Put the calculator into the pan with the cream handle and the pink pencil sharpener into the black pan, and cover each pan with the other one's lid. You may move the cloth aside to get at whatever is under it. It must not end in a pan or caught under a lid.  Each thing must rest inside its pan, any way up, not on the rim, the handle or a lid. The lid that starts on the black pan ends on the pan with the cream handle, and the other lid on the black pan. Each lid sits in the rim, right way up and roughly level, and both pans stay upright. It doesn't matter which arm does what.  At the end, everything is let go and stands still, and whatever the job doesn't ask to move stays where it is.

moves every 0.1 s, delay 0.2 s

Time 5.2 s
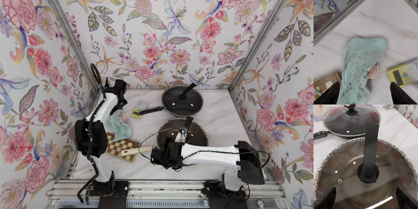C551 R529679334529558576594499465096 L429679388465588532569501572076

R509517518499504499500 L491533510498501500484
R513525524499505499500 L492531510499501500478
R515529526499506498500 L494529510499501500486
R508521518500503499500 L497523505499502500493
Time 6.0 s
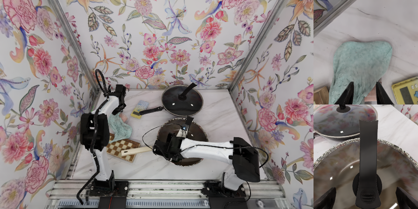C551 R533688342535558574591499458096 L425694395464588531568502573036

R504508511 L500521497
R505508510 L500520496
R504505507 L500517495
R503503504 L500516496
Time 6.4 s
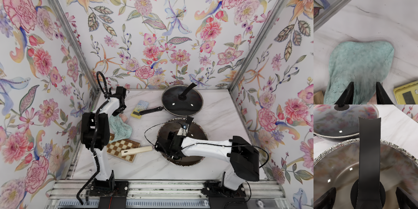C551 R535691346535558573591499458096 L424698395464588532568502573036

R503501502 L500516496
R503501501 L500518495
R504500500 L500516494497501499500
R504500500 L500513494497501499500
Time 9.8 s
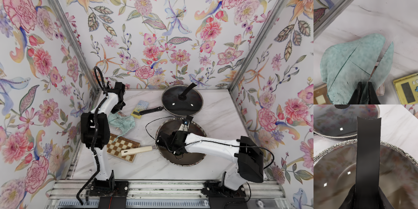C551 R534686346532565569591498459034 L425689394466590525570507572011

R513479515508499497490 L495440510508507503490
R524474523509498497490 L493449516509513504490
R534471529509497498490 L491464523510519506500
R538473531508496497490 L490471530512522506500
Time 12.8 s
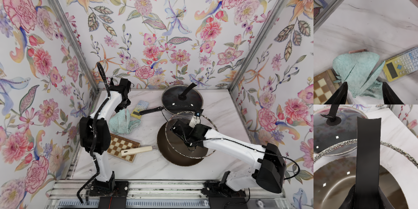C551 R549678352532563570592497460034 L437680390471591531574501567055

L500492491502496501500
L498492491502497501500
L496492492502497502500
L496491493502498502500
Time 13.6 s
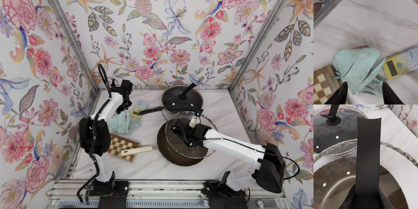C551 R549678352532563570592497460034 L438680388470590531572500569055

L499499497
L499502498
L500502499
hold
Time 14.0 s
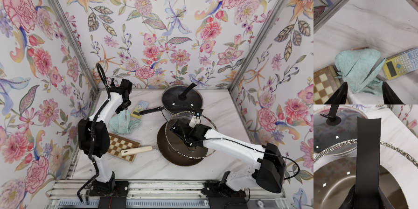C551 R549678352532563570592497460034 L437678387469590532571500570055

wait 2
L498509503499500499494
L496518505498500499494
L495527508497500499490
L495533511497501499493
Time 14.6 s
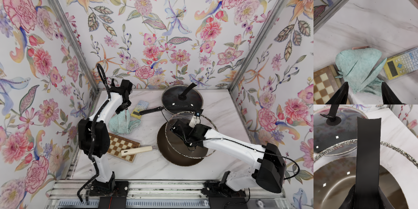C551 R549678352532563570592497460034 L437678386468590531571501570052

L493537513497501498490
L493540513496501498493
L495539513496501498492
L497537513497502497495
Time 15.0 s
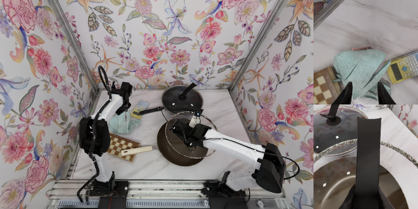C551 R549678352532563570592497460034 L435685387468590529571502571039

L499536510498502497500
L499534508498502497500
L500527507499502498500
L501524507
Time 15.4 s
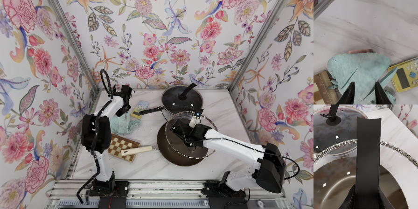C551 R549678352532564570592497460034 L434693389468591527570504571033

L501523506
L500523506
L500523505498501498500
L500523504498501498500
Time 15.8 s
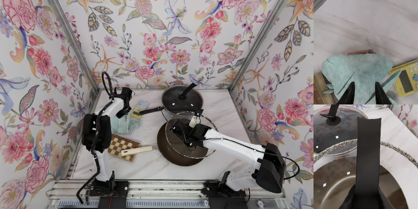C551 R549678352532564570592497460034 L434697389468591528571503571033

L500523503497501498500
L500523503497501498500
L500521503498501498500
L500518502498501498500
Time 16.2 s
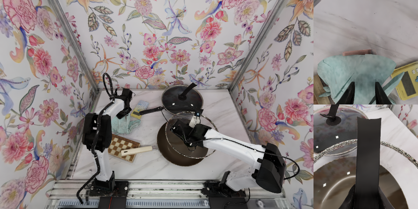C551 R549678352532564570592497460034 L434700390468591528571503571033

L500516502498501498467
L500513503498501498467
L500514502497501498488
L500515500496501498492
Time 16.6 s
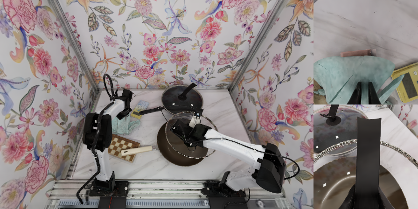C551 R549678352532564570592497460034 L434701390468590529571502571010

L500513501497501498492
L501512500497501498492
L501512499497501498492
L501511499497501499492
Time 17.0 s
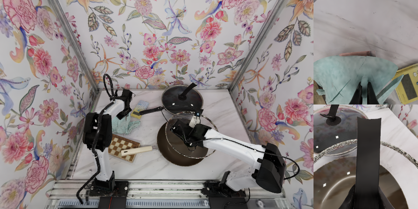C551 R549678352532564570592497460034 L434701391469590529571502571008

L501511499496501499492
L501511498496501499492
L501511498496501499492
L501511497496501499492
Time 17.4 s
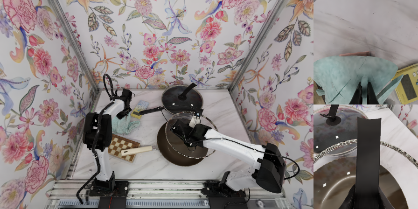C551 R549678352532564570592497460034 L434702391469590529571502570008

L501511497496501499492
L501511497496501499492
R511496508 L501503497496501499492
R522491516501500499490 L501494497496501499492
R530486522 L501486497496501499492
R531481523503498500490 L501478497497500499492
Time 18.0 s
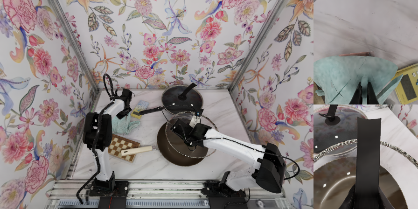C551 R551678353534564569591496459034 L434701391469591529571502570008

R529480522503496500490 L500471499
R526483523503494500490 L499466500
R524486524503494501490 L499459499
R522485526503493502490 L498453498501500501492
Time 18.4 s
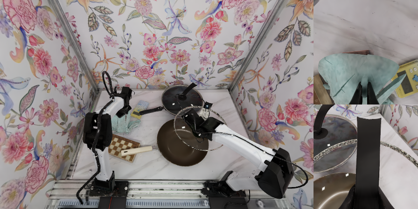C551 R564673361538563568589494455034 L435697391470592526572503570008

R520483527504493502490 L497448498
R518480529506492503490 L497446497502500502492
R517475531508492504490 L494445498503501503492
R516470535510492505490 L491447499503502503492
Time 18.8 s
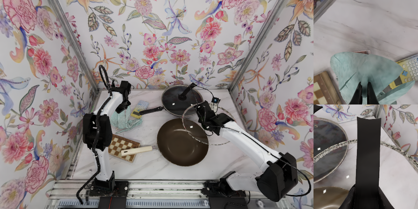C551 R576672366541565564588489455034 L435686392470592527572503570009

R515465538511492506490 L485453507503504505492
R514461541513491506490 L479458514504506506492
R513462544514491505490 L475473522505509507492
R513464545514491505490 L473486526505511507492
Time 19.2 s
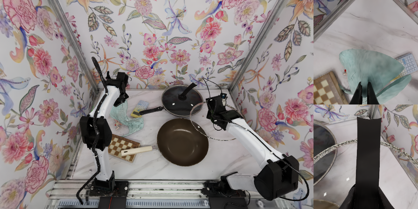C551 R588669371542566562588486454034 L433671395471590532573499568009

R513465546513490504490 L473493532506513507492
R513463547514490504490 L475492540509514507492
R514459548516490504490 L476489545512515506492
R514457548517490504490 L477486548514516506492
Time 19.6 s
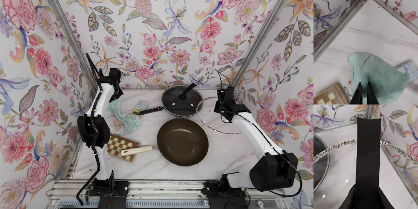C551 R598666378543568560588486454034 L424669401469588536579502561009

R504460541518490504490 L477484549515516506492
R494464534518490504490 L477482550515516506492
R486467527517490504490 L478483550515516506492
R483469525517490504490 L479484550515516506492
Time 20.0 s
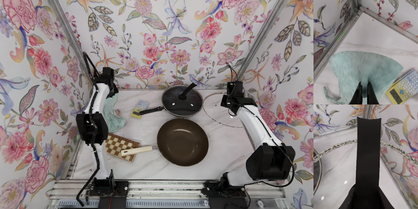C551 R607663385543568560587486454034 L416671412471584546586502551008

R484468525517491504490 L480488548515516506492
R485468524517492504490 L481490548515516505492
R486468524517493504490 L483495546515515505492
R489470522517494503490 L484498545515514505492
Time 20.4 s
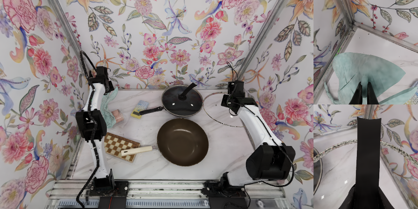C551 R607663385540568561589487456034 L408673424474579555592502539008

R492474519515496502490 L488504542514513504492
R495479515512498501490 L490508540513512504492
R498482510510499500490 L492511536512510503492
R500485507508500500490 L493512533511508503492
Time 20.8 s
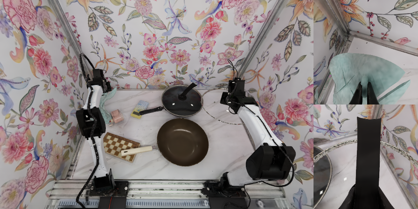C551 R604659389535565567591492460034 L402681433480576562596502529008

R501488505506500500490 L494514529511507502492
R501491503504501500490 L495517526510506502492
R501494500 L497507521509504502492
R501496499 L497510518508503502492
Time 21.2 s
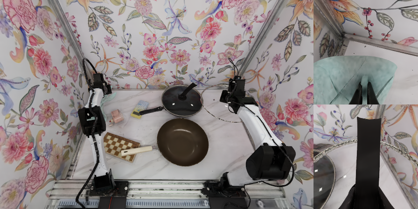C551 R603657392534561571592495460034 L399691440483574566597503523009

R501496499 L497509517507503502492
R501496499 L497511516507503501492
R501497499 L497508514506502501492
R501497499 L497506512506502501492
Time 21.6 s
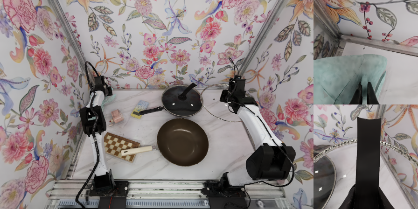C551 R603656392535560572592495460034 L399698443484572568598503520009

R501498499 L497503512506502501492
R501498499 L498502512505502501492
L498504511505502501492
L498502511505502501492
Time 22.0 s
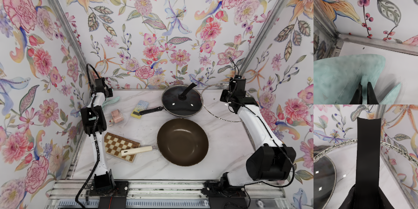C551 R603655392535560572592495460034 L398703444485571568598502519008

L498497512506502501492
R501502499 L497496512506502501492
R501502499 L498496512506501501492
R501502499 L498494511506501501492
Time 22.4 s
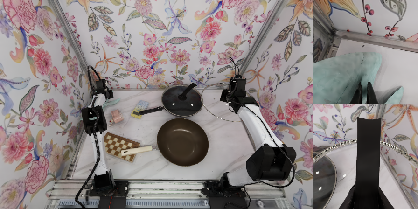C551 R603655392535560572592495460034 L398707445485572568598503518008

L498489511506501501492
L499487511506501501492
L499487510506501501492
L499486510506501501492
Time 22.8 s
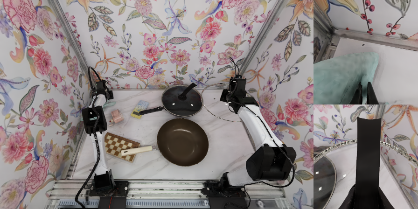C551 R604655392535560572591495460034 L398709445485572568598503518008

L499487509506501501492
L499489507505501500492
L499493505
L499496502
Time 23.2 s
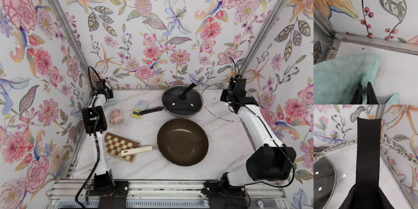C551 R604655392535559572591495460034 L398707447485570570598503518008

L500498501
hold
L501502499
L501502499
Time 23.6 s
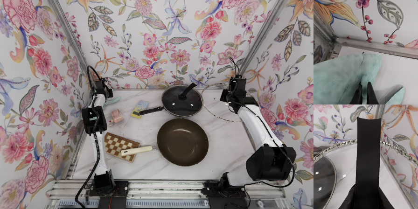C551 R604655392535559572591495460034 L397705448486568572598502517008

L501502499
L501502499
L501502499
L500502499
hold
L501502499
hold
L501502499
L500502499
L501502499
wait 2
L505505499
L509509499
L512512499
L514510501
L517508503
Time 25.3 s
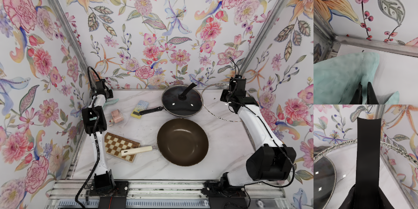C551 R604655392535560572591495460034 L398708447486569571598502517008

L517507503
L512505502501498500540
L506501501501498500540
L500498502501497500540
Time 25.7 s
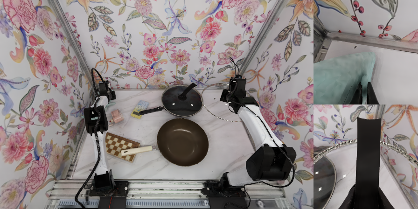C551 R604655392535560572591495460034 L403711447488569571599502515014

L498498501501497500540
L498498501501497500540
L498499501501498500522
L499499501501498500506
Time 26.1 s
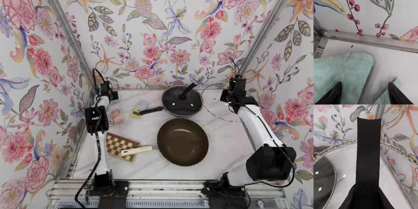C551 R604655392535560572591495460034 L404712447487569571599502516081

hold
hold
hold
L503491490
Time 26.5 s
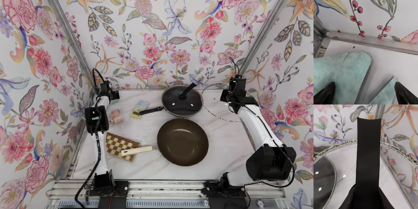C551 R604655392535560572591495460034 L403711447486568572598502518094

L505481481
L506467473
L506443476504501501500
L506431479506501502500
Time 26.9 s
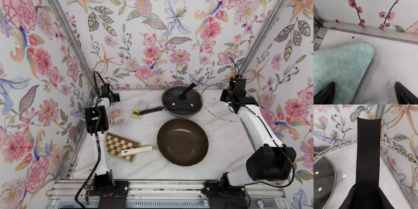C551 R604655392535560572591495460034 L404716442486572568598502518094

L507433479506501502500
L516446478503504501500
L523458476499506500500
L533472479495510500500
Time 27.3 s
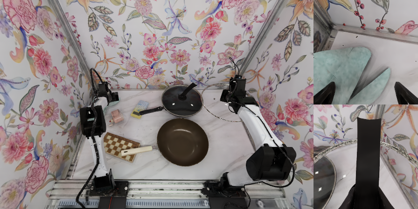C551 R604655392535560572591495460034 L406703435486570570598502518094

L540482481493513500500
L545489484492515500500
L546492484491515499500
L546492485490516499500
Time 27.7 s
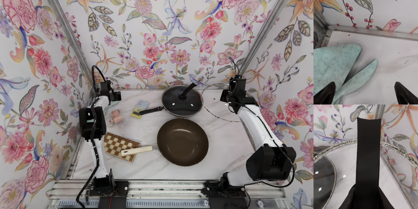C551 R604655392535560572591495460034 L414698430490573568599503512094

L544489486491516500500
L543485489492516500500
L544487490492516500500
L544491489491516500500
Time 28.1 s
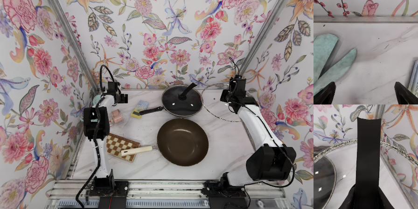C551 R604655392535560572591495460034 L428700427499580560600503498094

L544498488490516501500
L544505486488516501500
L543511484487516501500
L540511484487515502500
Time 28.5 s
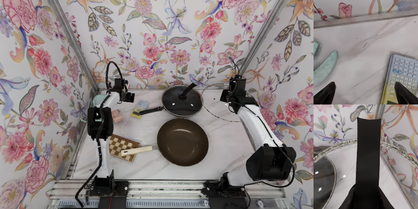C551 R604655392535560572591495460034 L442697426506583555599503484094

L534508485488514502500
L528504486490512501500
L517502488492509500500
L514502488493507500500
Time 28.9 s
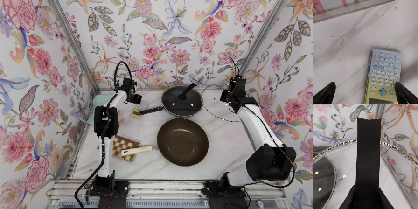C551 R604655392535560572591495460034 L454700424511588546596504471094

L513501490494507500500
L514501492494507500500
L515500492495507500500
L514500492495507500500
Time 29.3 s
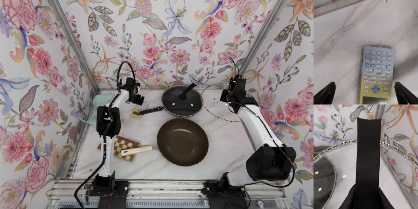C551 R604655392535560572591495460034 L458701422512590542594503466094

L513500491495506500500
L512500492495506500500
L511500493495506500500
L508499493496505499500
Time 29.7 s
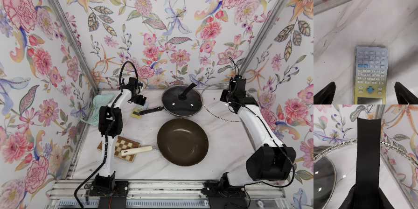C551 R604655392535560572591495460034 L462702421512591539593503463094

L505499493496504499500
L503499493497503499500
L503498494497503499500
L503498494497503499500
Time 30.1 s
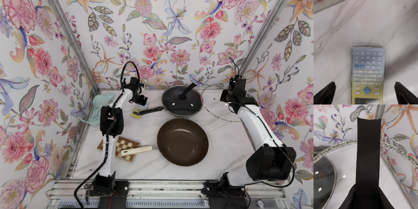C551 R604655392535560572591495460034 L463702421512592537592503461094

L503498494497503499500
L503498496498503499500
L502499497
L501500498
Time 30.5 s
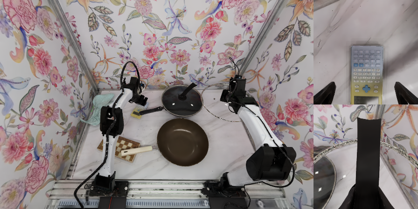C551 R604655392535560572591495460034 L464702420513592536592502460094

hold
hold
hold
hold
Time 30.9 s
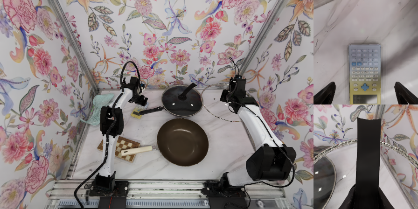C551 R604655392535560572591495460034 L464702419514593535591501458094

L499506499
L499512497
L498517495499500501500
L498517494
L499506499
L499501501
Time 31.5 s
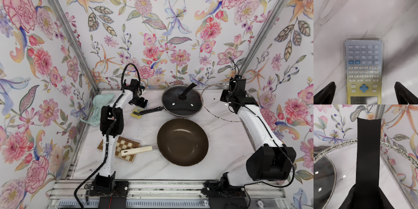C551 R604655392535560572591495460034 L464707417514594532591501458094

L501502507503500500500
L503508510503500500500
L503516512
L504522513
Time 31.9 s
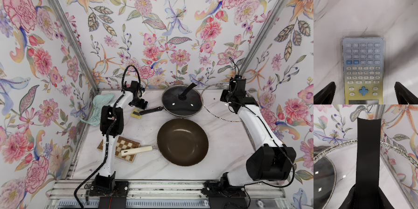C551 R604655392535560572591495460034 L464710417514594531591501458094

L505520512
L505514512503499500500
L506509513504499500500
L505507514505499500500
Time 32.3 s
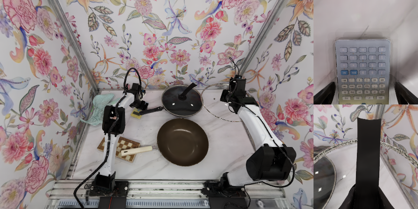C551 R604655392535560572591495460034 L464718419514595530591500458094

L503506511504499500500
L501506507
L500506504
L499505503
